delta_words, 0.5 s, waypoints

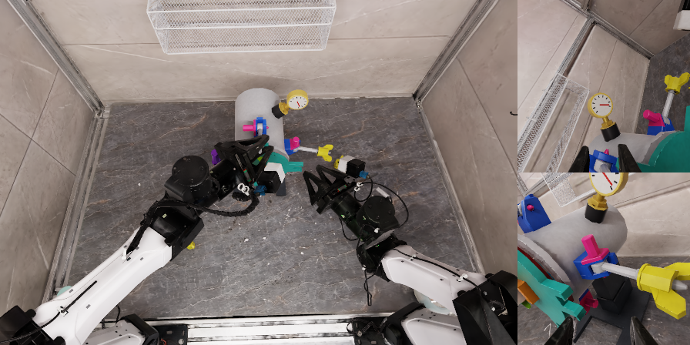R 138 646 328, -59 5 81, 77 35 54, 46. L 13 511 324, 72 6 69, 32 85 -41, 21. Camera 838, 0 89 45, 100 0 0

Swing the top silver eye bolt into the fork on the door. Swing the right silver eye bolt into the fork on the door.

R right 3 up 8 away 2 tipaway 2 cw 1 tipleft 1 open 1 L left 6 down 21 near 10 tipaway 15 tipleft 14 close 1
